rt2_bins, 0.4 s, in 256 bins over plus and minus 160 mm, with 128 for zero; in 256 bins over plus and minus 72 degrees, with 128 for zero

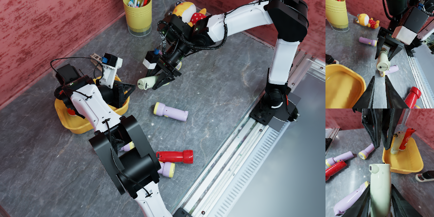R 343 -32 121, 17 81 -56, 98 -20 2, 36. L 363 50 165, -11 -87 -47, -94 -7 34, 18. Camera -27 365 862, 32 -40 -86, -77 -63 0

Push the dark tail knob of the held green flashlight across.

0 127 129 128 128 128 129 255 124 112 121 128 128 123 207
